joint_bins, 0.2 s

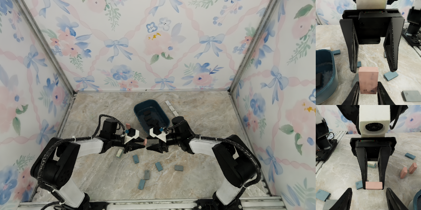R joints 30 98 44 21 -56 -27, 269 11 137, -1 95 -31, 100 1 -2, 53. L joints -19 98 41 12 64 42, 277 46 116, -1 -96 -29, -100 2 0, 23. Camera -113 -22 907, 63 -2 -78, -2 -100 0

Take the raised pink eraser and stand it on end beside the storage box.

130 130 128 132 130 130 150 128 128 128 128 128 128 31
